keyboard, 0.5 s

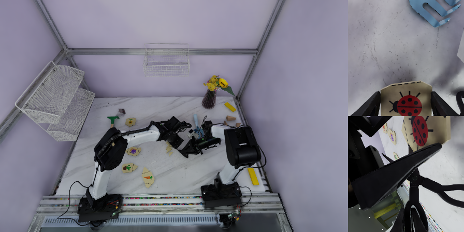R 59 808 390, -88 43 -22, 46 88 -11, 9. L 17 848 484, 32 90 31, 67 2 -74, 67. Camera 904, 0 79 62, 100 0 0

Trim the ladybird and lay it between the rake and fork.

R> x9 L> a8 w7 k2 q19 l3 x5
